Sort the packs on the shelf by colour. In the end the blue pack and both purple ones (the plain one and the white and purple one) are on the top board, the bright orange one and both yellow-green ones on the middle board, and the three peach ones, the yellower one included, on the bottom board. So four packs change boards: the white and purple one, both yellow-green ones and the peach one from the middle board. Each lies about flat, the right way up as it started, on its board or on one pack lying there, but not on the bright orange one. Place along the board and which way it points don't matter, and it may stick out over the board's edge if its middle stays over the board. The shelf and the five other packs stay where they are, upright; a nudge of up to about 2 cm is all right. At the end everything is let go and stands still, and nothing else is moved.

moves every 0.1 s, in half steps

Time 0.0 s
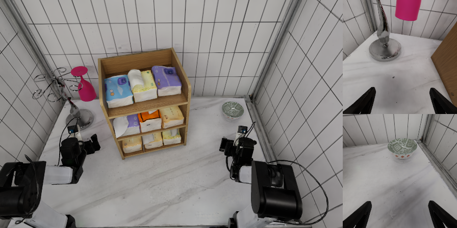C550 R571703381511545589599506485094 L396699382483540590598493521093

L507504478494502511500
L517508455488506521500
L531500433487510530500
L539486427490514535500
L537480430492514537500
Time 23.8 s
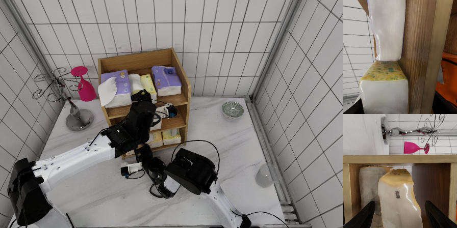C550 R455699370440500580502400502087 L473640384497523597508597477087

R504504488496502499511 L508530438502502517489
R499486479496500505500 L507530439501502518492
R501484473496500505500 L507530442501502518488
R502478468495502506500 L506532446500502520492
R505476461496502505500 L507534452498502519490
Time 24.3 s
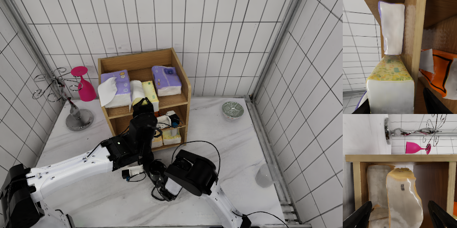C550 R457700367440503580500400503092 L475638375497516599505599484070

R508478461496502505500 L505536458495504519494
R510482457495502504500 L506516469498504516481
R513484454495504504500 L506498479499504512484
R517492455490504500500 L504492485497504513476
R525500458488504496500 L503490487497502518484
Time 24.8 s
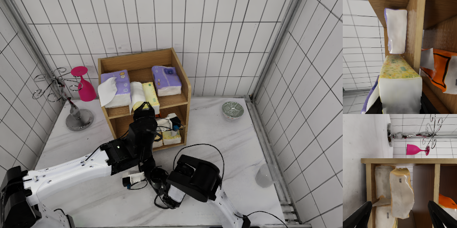C550 R460699358440506579499400506092 L476636372497514599502599486045

R538506474485504493500 L501478488501502511489
R549512485483504489500 L501462488506500502492
R560516491478504486496 L500456480508498499493
R569518493475502483500 L500450470510496497493
R575520498472504484495 L502472446507496501490
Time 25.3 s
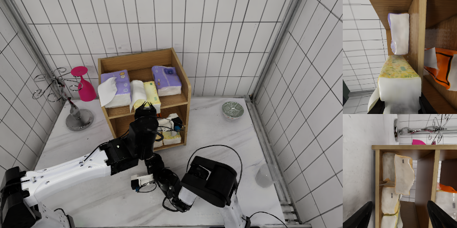C550 R471699356442516580493401515089 L478633370498513599497599487043

R576526496471502482500 L502494426504496501490
R552530492477500484500 L495498435503496500504
R550536491475498483500 L491496430503494500500
R551536489475498483500 L492488423507494498500
R551532489477500484500 L490486429507492498500
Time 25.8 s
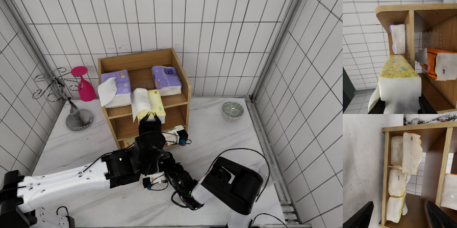C550 R483700356446528579487404525087 L482633358500512599494599489042

R556526490478500483494 L495484418506496495500
R555530487476498482494 L495482418509496492500
R555532487478498480500 L489484426509496492500
R561532487476498482500 L478504424508498486500
R565534485473496479500 L461520429508498481500
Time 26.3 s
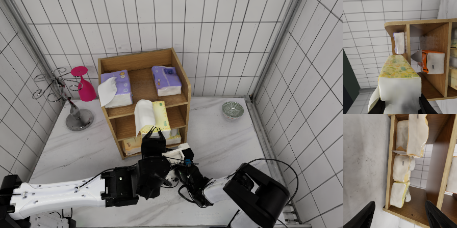C550 R494700357449538578482407533082 L486634343504508600494599492042

R552534485476496482500 L459516448506498482500
R536524493481496485495 L451524465506498482500
R524518498483496487495 L442532480507496485500
R522508507484496488500 L432550480506498489500
R521504519486498489500 L432552483505498491500
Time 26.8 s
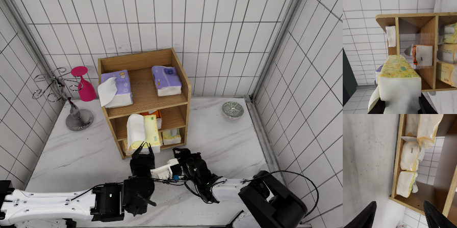C550 R503701359453546575478411541078 L477645337505506600495600494042

R513506523486498492500 L435550483504498488500
R511520521483496489500 L435550483504498488500
R507526511483496489500 L451534485504498488500
R501524511485496491500 L455534486503500490500
R496518512488496493500 L460532487503500490500
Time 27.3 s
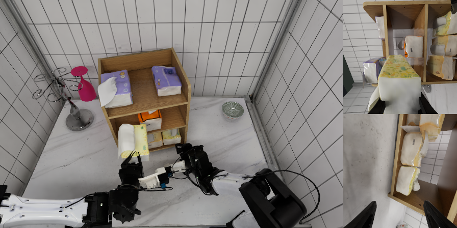C550 R505702364455551573475414545078 L468655335505506600497600495042

R495514516489498494500 L457538487503502492500
R495510516491498495500 L464534487502502494500
R495510509491498495500 L473520489503502492500
R495510509491498495500 L482508501502500491500
R494510511491498495500 L484506508502500494500
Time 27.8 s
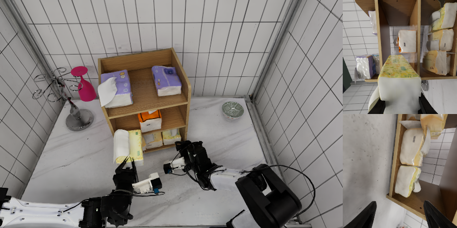C550 R505702367456553572475415547078 L463661334506505600497600495042

R494510511492498497500 L486504515
R494510511494498495500 L485508516501500498500
R495512509494498495500 L486508515
R494508511494498495500 L489510511500500500500
R496506512492498497500 L490512513
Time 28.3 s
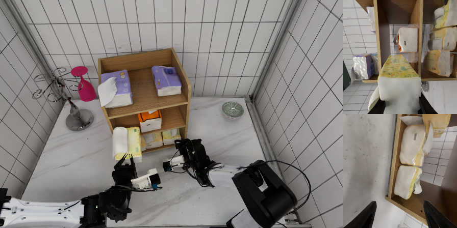C550 R504703369456554572474416547078 L461662338505505600497600496042

R495506509492498497500 L491512508
R495508504492498497500 L492512504
R496512499492498497500 L494510498
R495512496492498497500 L494508498500500500490
R495510496492498497500 L494508498500500500504
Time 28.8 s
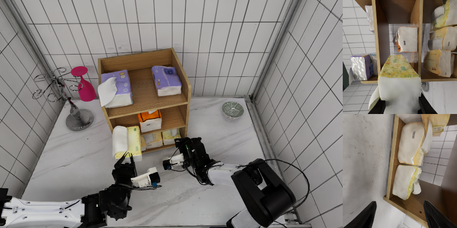C550 R504703371457554572474416548078 L461662339505505600497600495042

R495510496492498497500 L494508498
R497508498494498498500 L494506498
R498506496 L497502498
R500506497
hold
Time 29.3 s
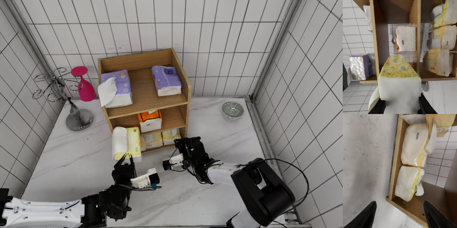C550 R504704370457557570473418550078 L460663339505505600497600495042

hold
hold
hold
hold
hold
hold
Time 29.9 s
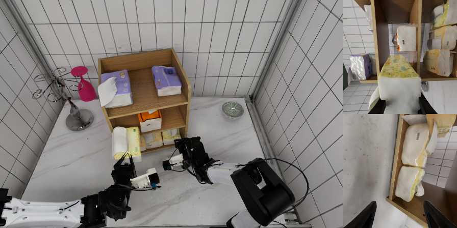C550 R504704370457557570472418550078 L460663339505505600497600495042

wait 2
R496500512492500494500 L504498508498498499500
R491504521483500487500 L509494515495496496500
R488508539480500487500 L514494531492494497500
R491522544478500486500 L520494546492490497500
R500542536475500483500 L519496560494492498500
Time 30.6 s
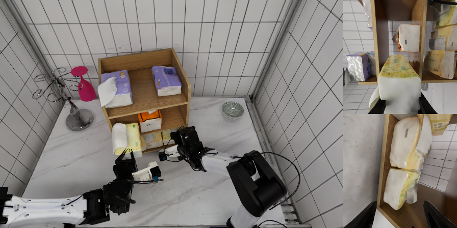C550 R500702379459562567470422554078 L461661344500507600500600493042

R504552528473500482500 L518500565496496499500
R504550518473500482500 L507510566496500502500
R504544518477500484500 L501518564496504502500
R505542514480500487500 L498516562499506502500
R506546505481500488500 L499514560500506500500
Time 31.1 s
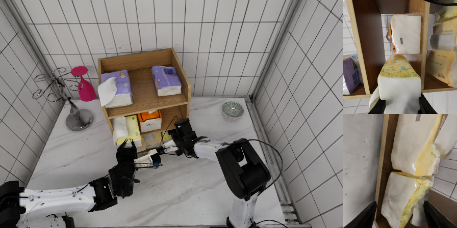C550 R499709386465573559464431563078 L458665356495510599498600490042

R506548499486500492500 L501516554501506498500
R503542500491498495500 L502520550501506498500
R513526483 L504524541501506498500
R527524462495500496500 L503528535501506498500
R530524445495502496500 L502530530
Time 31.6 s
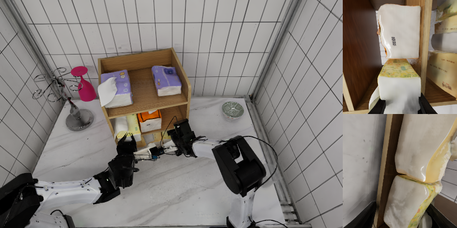C550 R499712386464573558464432564078 L456670365495510599498599490042

R530524429491504495500 L502528524500504500500
R529524426489504494500 L502520517
R528524428489504494500 L504514511
R523518434495504496500 L504510505500502500540
R519510443498504499500 L504512505500502500540
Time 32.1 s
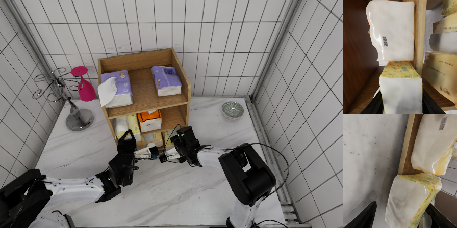C550 R502712377464572559465431563078 L456672367495510599498599490069

R510494467512504507500 L504512501499500502535
R504478488525506514500 L506514495498500503513
R485482496531506519500 L506520492498500503507
R467484500536504523500 L500522490497496500500
R470480512542502525500 L501518473
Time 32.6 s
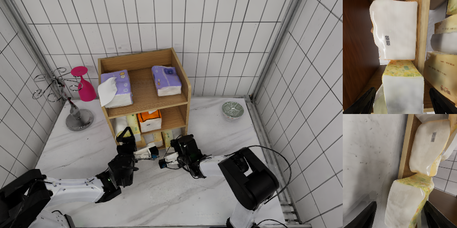C550 R499711374458561567470421553078 L456672366495509599499600491092

R486482525543500526500 L502512456497494500500
R501482531543504526500 L505512438
R501472534544504524500 L507510429498494503500
R504474528538502522500 L489510426495496506500
R507478521534502519500 L472510425493498512500
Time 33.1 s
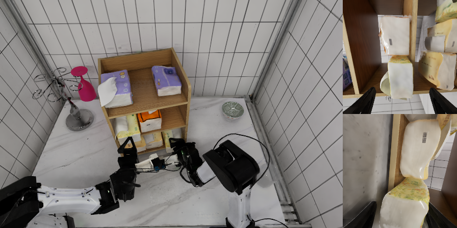C550 R497712379452540578482408535077 L458672353496509600500600491092

R509480507529502515477 L442502435493498515500
R511482496523502513477 L429494445495498516500
R512482491518502509487 L429498455495500519500
R514492488515502507480 L437492461496502512500
R514500488514502505481 L441488465498504506500
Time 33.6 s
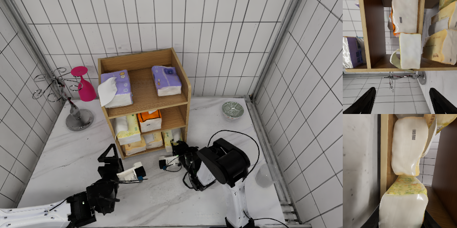C550 R498710379450526582489404524046 L445665343497507600502600493092

R517492488510504503488 L463498476497502508500
R521486489506506502494 L483514487496502512500
R521482476497506498494 L502528497492500517500
R520480465488506496494 L506530499492502517500
R527478442485510493504 L503522500495500514500
